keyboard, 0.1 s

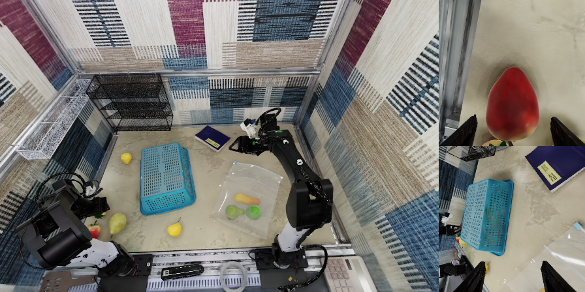R 60 665 507, -72 63 29, 69 65 32, 60. L -562 840 297, -5 99 16, 94 0 33, 79. Camera 883, -2 79 62, 100 2 0

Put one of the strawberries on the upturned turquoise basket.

L> f3
